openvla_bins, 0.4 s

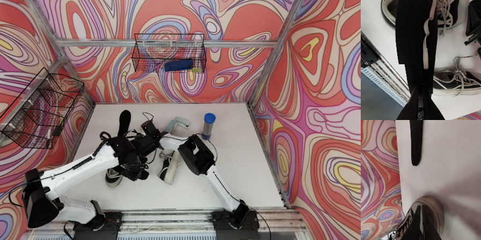R -272 140 959, -83 25 50, 56 48 68, 2. L -188 234 739, -4 56 83, 42 -74 52, 7. Camera 873, 0 -63 -78

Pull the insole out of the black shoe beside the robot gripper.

128 128 128 128 127 128 7 105 134 129 136 105 148 0
